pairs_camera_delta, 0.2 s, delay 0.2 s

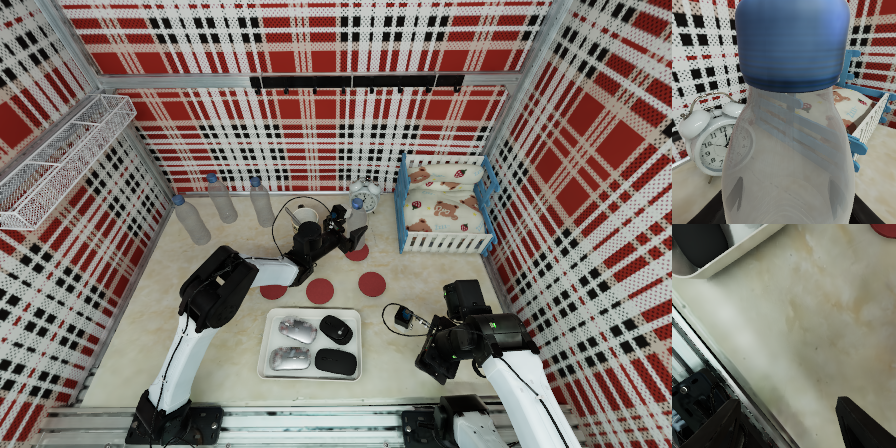R 204 286 635, -21 49 84, 54 -66 52, 65. L 62 -4 850, 76 -48 42, 64 59 -48, 58. Camera 796, 0 -64 -77

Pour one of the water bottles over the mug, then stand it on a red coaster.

R: position x=+0 y=+0 z=+0 grip=+1 | L: position x=+6 y=+15 z=+16 rotation rx=-1.0 ry=-0.4 rz=+1.6 grip=-40
